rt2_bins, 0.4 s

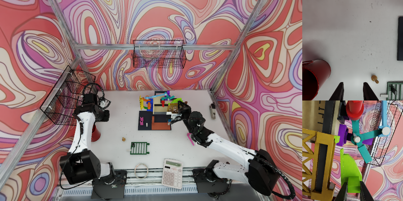R 354 -129 284, 97 22 -5, 0 20 98, 16. L 309 348 201, 40 -5 -91, -1 -100 5, 27. Camera -123 65 890, 64 -2 -77, -2 -100 1

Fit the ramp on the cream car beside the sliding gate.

0 128 128 128 128 128 128 255 128 128 128 128 128 128 178
